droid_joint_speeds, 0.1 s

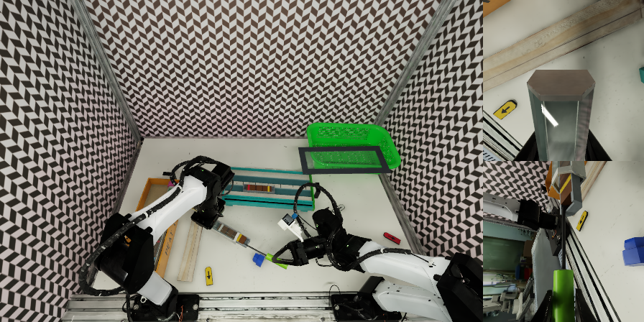R joints 40 66 18 12 -54 38, 111 -32 128, -16 93 -34, 41 -25 -88, 18. L joints -31 88 69 -71 -3 -92, 232 180 126, 2 5 -100, 87 -49 -1, 37. Camera -129 80 883, 63 -1 -77, -1 -100 1

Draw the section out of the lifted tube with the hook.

[0.00, 0.00, 0.01, -0.02, -0.01, 0.00, 0.98, 0.00, 0.02, 0.02, -0.01, 0.00, -0.01, 0.73]
